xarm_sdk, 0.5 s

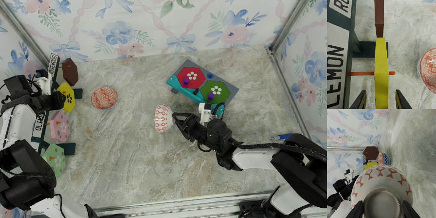R 334 -13 132, 69 69 -22, -10 -21 -97, 49. L 472 442 135, 63 -10 -77, -3 -99 10, 38. Camera 3 52 853, 47 -2 -88, -9 -100 -2
right.set_servo_cartesian([333.6, -13.2, 132.4, -102.9, -4.2, -43.9])
right.set_gripper_position(452)
left.set_servo_cartesian([471.9, 442.5, 134.8, 172.4, -39.0, 2.8])
left.set_gripper_position(351)

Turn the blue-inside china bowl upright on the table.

right.set_gripper_position(62)
left.set_servo_cartesian([425.4, 426.9, 184.3, 166.5, -37.6, 6.5])
left.set_gripper_position(353)
